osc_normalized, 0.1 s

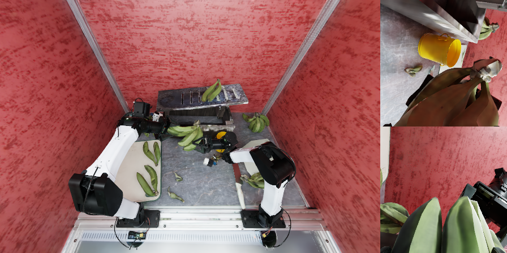R 311 33 196, -8 100 5, -23 -7 97, 73. L 360 138 268, 31 -77 -55, 27 -49 83, 70. Camera -51 59 797, 63 -1 -77, 0 -100 1

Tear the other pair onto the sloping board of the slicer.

[0.003, -0.002, -0.001, 0.000, 0.000, 0.000, -0.38, 0.033, 0.039, 0.027, 0.000, 0.000, 0.000, -0.37]
